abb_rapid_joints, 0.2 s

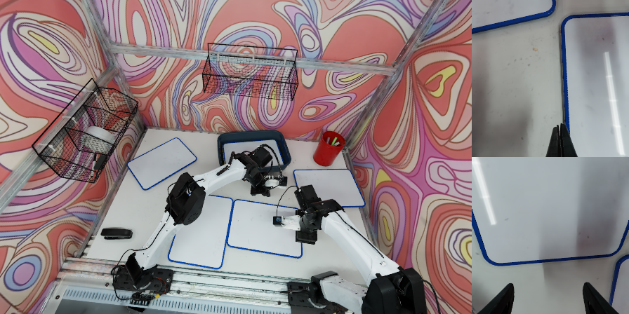R joints 19 70 46 -59 5 -68, 199 -252 79, 14 -3 -99, 99 -6 14, 66. L joints -44 139 122 -52 24 47, 349 -127 66, -5 -52 -85, -100 9 0, 0. Camera -116 -9 881, 63 3 -78, 8 -100 3
T_ROB_R: MoveAbsJ [19.1,69.6,45.5,-59.1,4.7,-68.4], vmax, fine, tool0;
T_ROB_R: g_MoveTo 65.9;
T_ROB_L: MoveAbsJ [-44.1,139.0,122.3,-51.9,24.5,46.7], vmax, fine, tool0;
T_ROB_L: g_MoveTo 0.0;

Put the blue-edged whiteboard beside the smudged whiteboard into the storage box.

T_ROB_R: MoveAbsJ [31.1,69.7,47.6,-62.5,6.1,-54.6], vmax, fine, tool0;
T_ROB_R: g_MoveTo 82.3;
T_ROB_L: MoveAbsJ [-43.9,140.1,119.0,-47.7,24.2,45.9], vmax, fine, tool0;
